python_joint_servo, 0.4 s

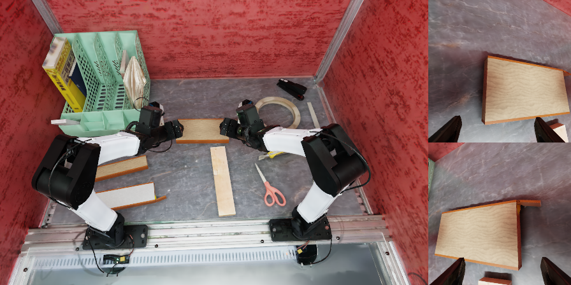R joints 29 96 48 5 0 40, 379 -99 86, 65 34 -69, 0 -90 -44, 76. L joints -22 93 45 5 5 -34, 380 131 84, 63 -35 -69, -2 -90 44, 76. Camera -164 -1 848, 53 -3 -85, -4 -100 1
right.servo_j([0.513, 1.669, 0.830, 0.090, 0.004, 0.695])
right.gripper.move(0.076)
left.servo_j([-0.386, 1.626, 0.782, 0.085, 0.082, -0.586])
left.gripper.move(0.076)

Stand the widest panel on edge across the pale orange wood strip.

right.servo_j([0.545, 1.724, 0.879, 0.064, -0.013, 0.755])
left.servo_j([-0.409, 1.680, 0.836, 0.059, 0.114, -0.628])
